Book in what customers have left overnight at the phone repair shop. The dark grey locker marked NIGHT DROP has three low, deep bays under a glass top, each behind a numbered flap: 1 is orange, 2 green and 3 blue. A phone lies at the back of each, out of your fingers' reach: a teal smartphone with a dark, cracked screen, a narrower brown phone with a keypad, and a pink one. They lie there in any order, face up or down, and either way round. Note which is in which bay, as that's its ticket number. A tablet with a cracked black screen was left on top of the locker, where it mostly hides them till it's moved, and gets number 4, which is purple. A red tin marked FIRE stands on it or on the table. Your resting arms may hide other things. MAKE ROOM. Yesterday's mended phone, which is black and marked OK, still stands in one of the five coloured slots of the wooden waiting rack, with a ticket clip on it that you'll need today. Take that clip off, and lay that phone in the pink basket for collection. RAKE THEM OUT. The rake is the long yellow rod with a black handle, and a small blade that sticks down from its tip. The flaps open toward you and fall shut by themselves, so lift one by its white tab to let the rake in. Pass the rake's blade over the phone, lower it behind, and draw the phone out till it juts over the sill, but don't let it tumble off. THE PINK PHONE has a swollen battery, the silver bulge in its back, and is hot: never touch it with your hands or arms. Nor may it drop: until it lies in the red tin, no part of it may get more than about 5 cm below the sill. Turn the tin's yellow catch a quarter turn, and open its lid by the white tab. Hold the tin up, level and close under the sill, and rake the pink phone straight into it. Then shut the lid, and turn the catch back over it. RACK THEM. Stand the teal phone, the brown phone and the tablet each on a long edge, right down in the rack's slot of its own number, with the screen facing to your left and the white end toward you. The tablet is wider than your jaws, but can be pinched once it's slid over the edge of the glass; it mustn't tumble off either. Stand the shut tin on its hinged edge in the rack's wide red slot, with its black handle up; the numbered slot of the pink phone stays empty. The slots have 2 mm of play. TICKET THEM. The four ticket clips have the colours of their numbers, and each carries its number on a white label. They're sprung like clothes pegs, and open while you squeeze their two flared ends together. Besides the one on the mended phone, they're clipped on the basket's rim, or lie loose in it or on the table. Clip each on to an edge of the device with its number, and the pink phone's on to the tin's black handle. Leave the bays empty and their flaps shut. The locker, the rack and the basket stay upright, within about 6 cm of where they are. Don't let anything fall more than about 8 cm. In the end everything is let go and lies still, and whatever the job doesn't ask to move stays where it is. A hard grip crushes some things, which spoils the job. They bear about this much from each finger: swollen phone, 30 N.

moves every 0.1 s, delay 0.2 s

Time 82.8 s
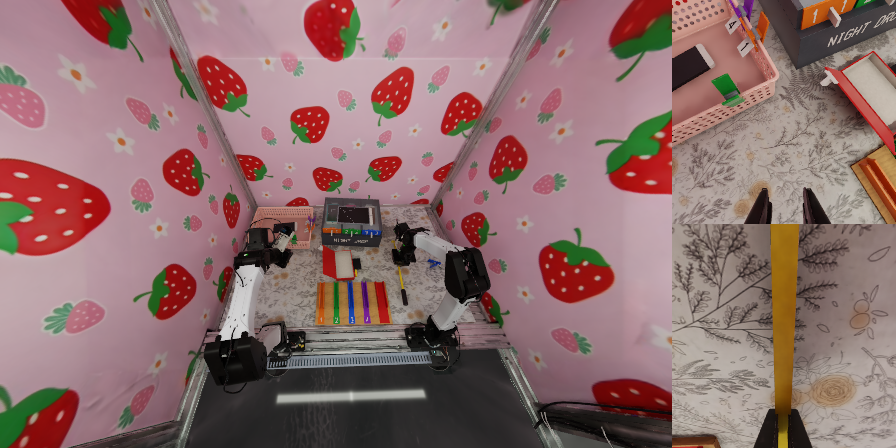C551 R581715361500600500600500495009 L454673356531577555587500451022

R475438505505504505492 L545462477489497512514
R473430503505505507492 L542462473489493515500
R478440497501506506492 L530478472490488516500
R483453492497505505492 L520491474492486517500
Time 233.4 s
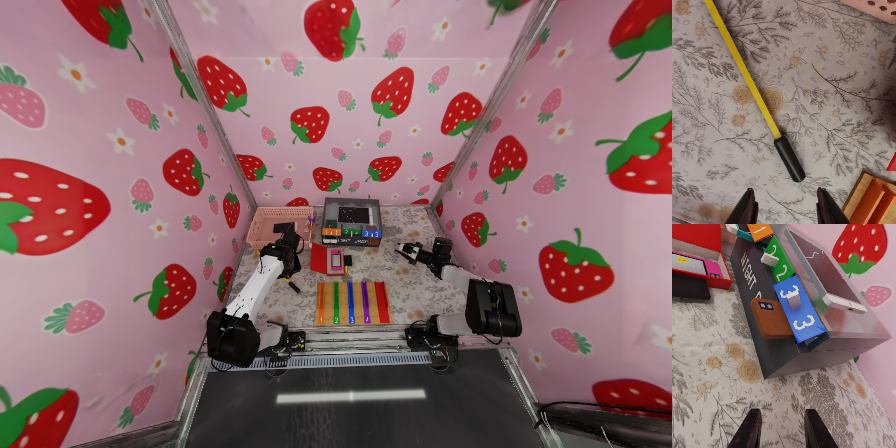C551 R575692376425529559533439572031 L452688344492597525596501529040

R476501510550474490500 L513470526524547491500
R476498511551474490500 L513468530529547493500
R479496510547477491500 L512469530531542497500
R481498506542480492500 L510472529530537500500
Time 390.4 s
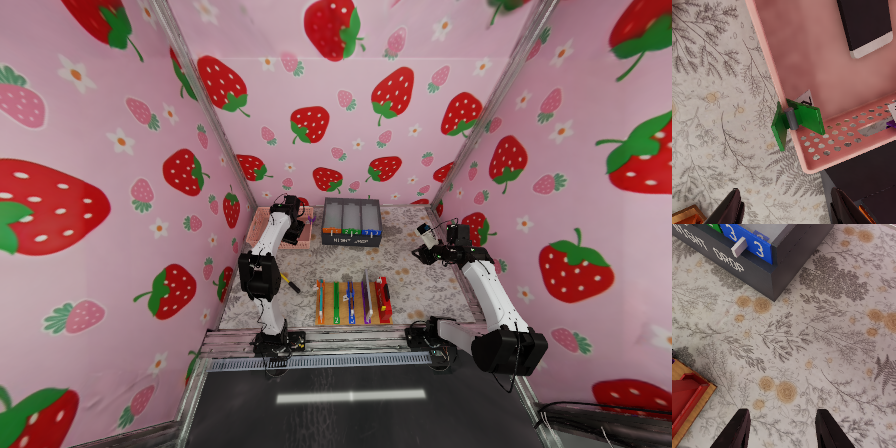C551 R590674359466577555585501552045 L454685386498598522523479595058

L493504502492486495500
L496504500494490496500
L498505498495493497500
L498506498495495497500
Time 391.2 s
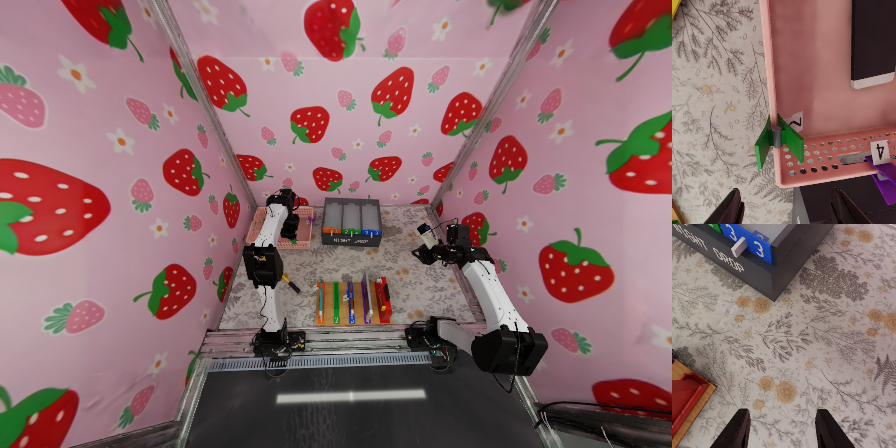C551 R590674359466577555585501552045 L452684389500599516505484599058

L499503500
hold
hold
hold
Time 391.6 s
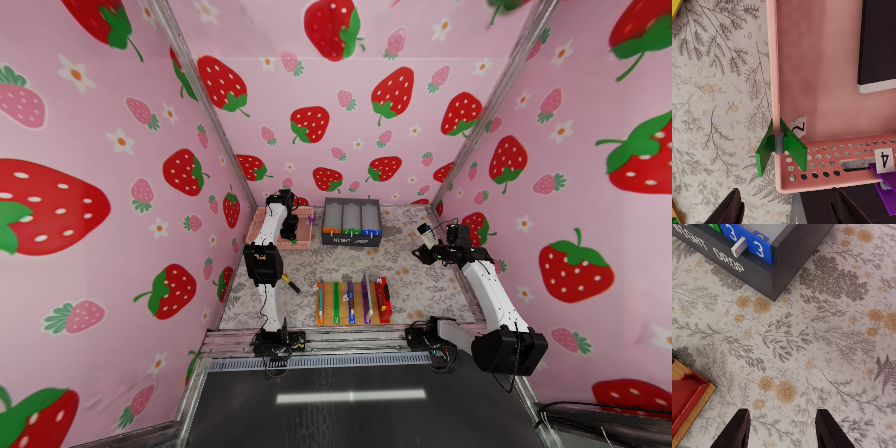C551 R590674359466577555585501552045 L451686389501599513503487599058

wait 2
L498512502497500501500
L497525503494500501500
L497533503492500501500
L497535501491500501500
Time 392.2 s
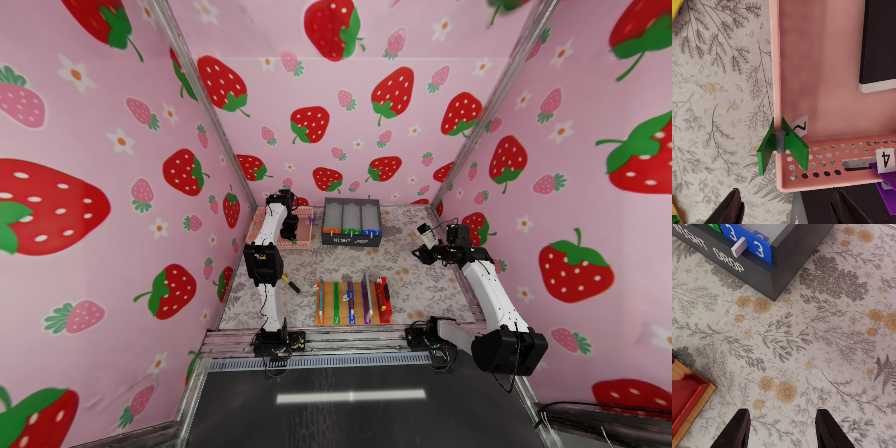C551 R590674359466577555585501552045 L451687390501599512502488599058

L498524501494500501500
L499513501
L500506501
L499503501
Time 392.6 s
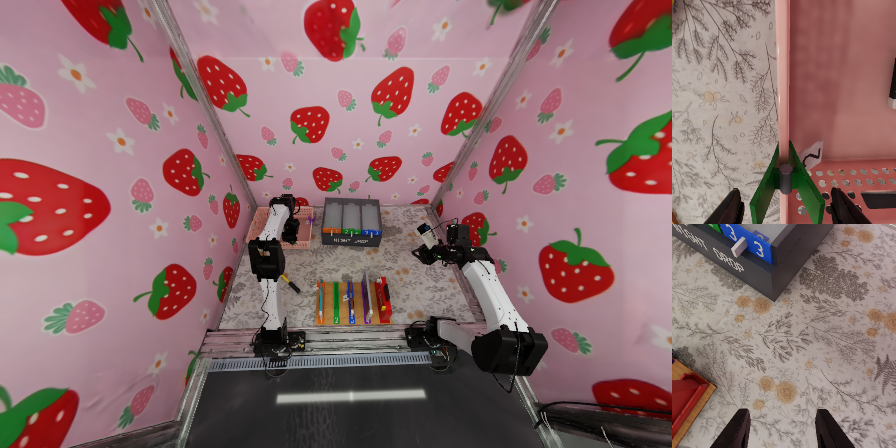C551 R590674359466577555585501552045 L451696390501600503502497600058

L500503501
L500503501
L499503501500500501460
L500502500500500501460
L499503499499500501476
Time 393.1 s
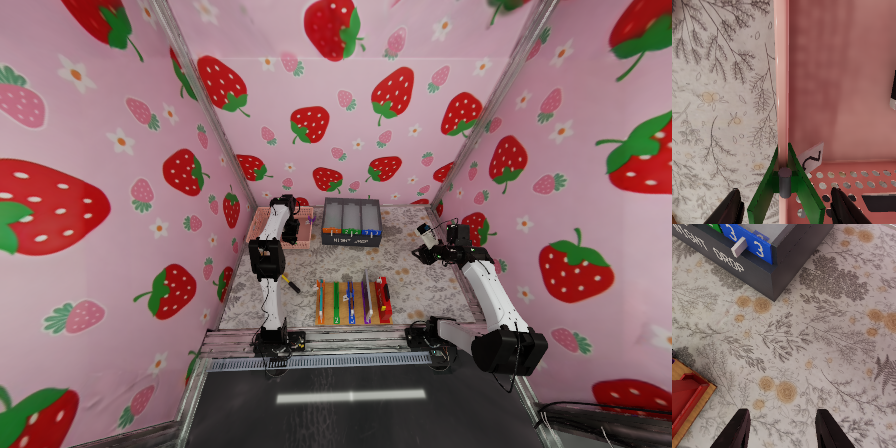C551 R590674359466577555585501552045 L451696390501600504502496600040

L499503499499500500494
L499503499499500501494
L499502499499500501494
L499495498501500500504
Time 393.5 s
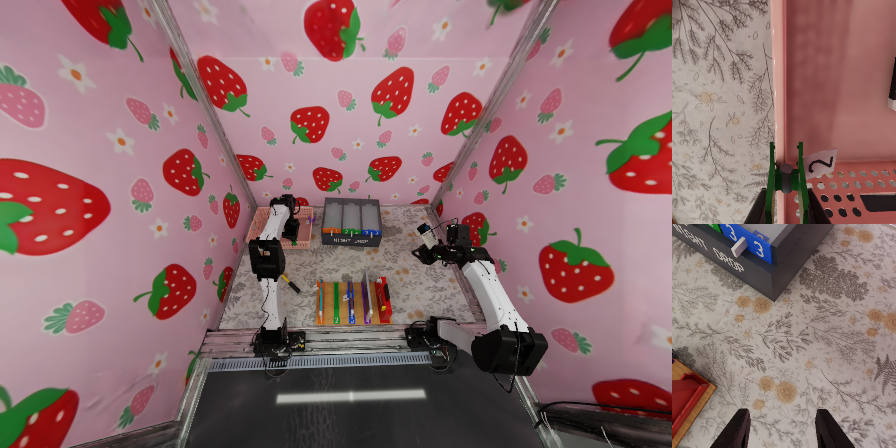C551 R590674359466577555585501552045 L451696390501600504502496600023

L500487498503500500500
L500471498508501500500
L500455498513501500500
L500455499512501500500
L500460500511501500500
L500474500507501500500
L501482500505501500500
L501482500505501500500
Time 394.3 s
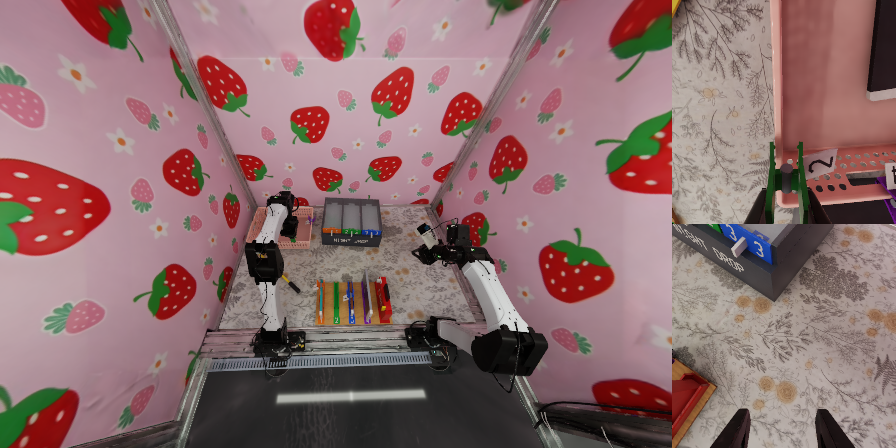C551 R590674359466577555585501552045 L450689390501599511502489599023

L501482500505501500500
L500483500505500500500
L500485500504500500500
L500490501
L500497501
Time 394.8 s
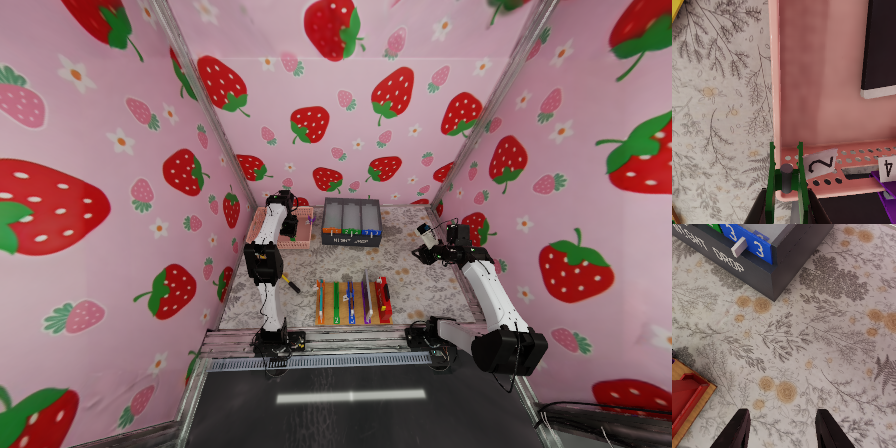C551 R590674359466577555585501552045 L450686390500599514502486599023

hold
L500503499
L500503500
L500503500
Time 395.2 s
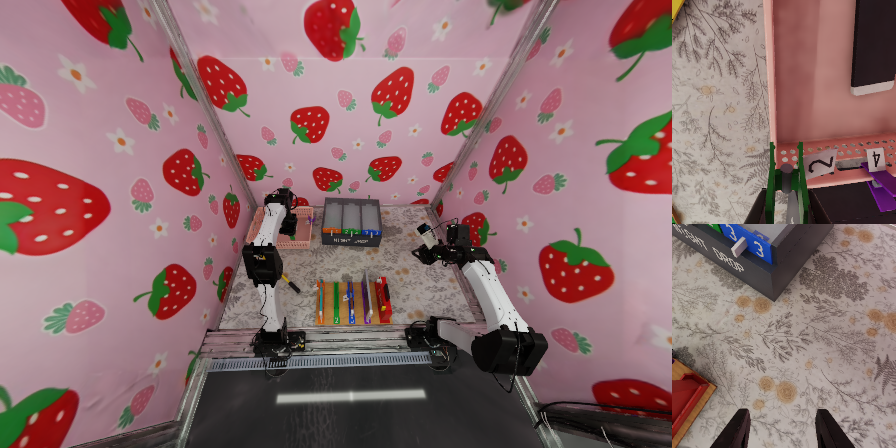C551 R590674359466577555585501552045 L450684390500599515502485599023

L500503500
L500503500
L500503500
L500503500
L500503500
L512501492500506500500
L524499483501511501500
L534496475502515501500
L540488473505518501500
L539483476507518501500
L536485477506518501500
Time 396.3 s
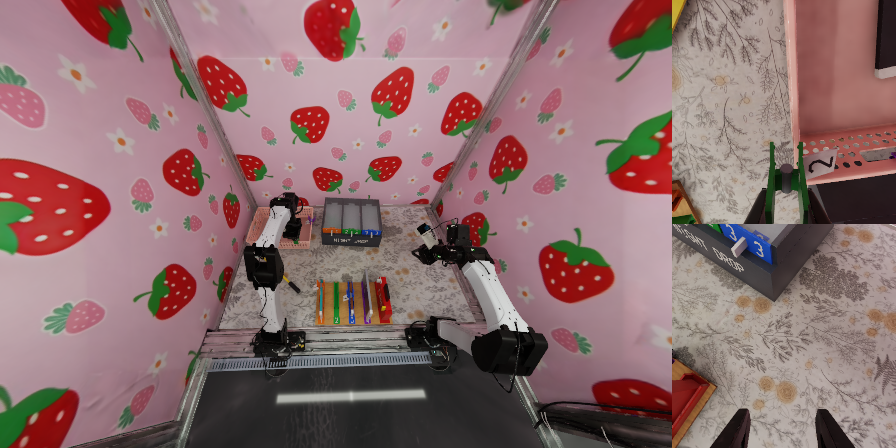C551 R590674359466577555585501552045 L459686383501599513513487598023

L535490477505518502500
L536493476504518502500
L535493475504518502500
L535491475505517501500
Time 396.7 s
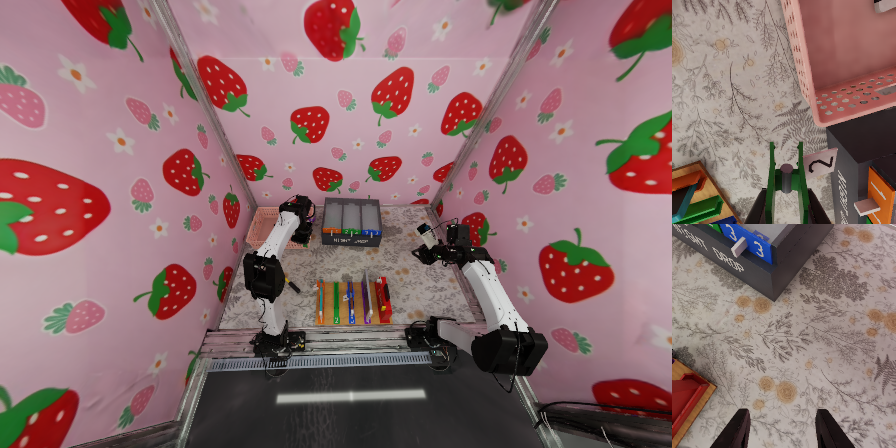C551 R590674359466577555585501552045 L471682375502599516531484594023

L535491475505517501500
L534491474505517501500
L535492474505517501500
L534493474505517501500
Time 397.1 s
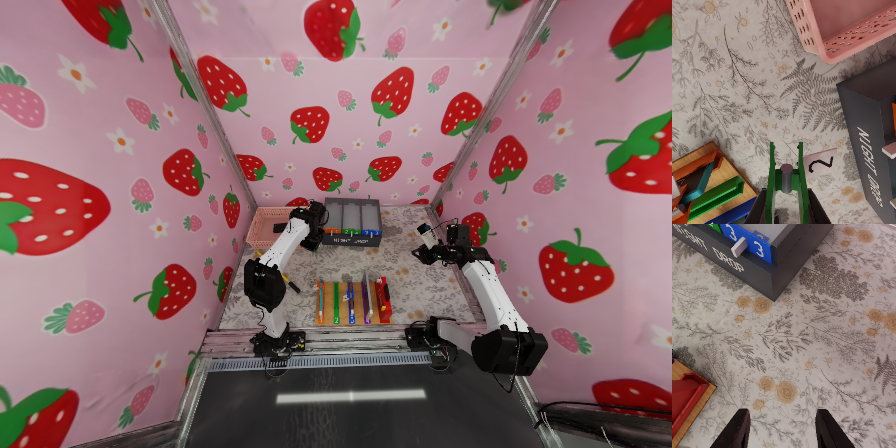C551 R590674359466577555585501552045 L483680366504598518548482586023

L534493475505517501500
L534492475505517500500
L534492475505517500500
L533493474504517500500
